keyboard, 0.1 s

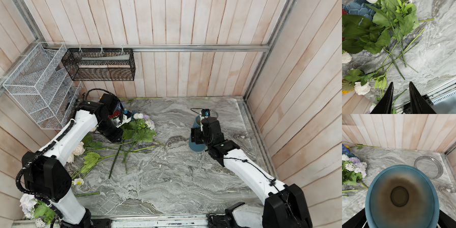R 146 710 486, -10 60 80, 99 -1 13, 80. L -247 721 444, 10 99 13, 80 0 -60, 30. Camera 901, 0 77 63, 100 0 0

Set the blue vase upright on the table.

R> d6 r4 s7 e1 x5 L> d4 f12 w4 q2 x1
